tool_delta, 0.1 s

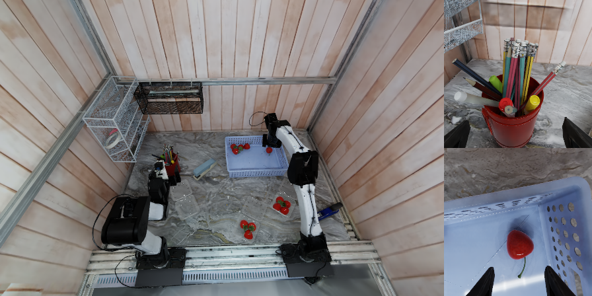R 282 822 685, 12 94 31, 98 -7 -16, 53. L -282 770 492, -10 17 98, 99 -4 10, 94. Camera 900, 0 78 63, 100 1 0

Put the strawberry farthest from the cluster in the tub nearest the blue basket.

R502500505500497499501 L500500500
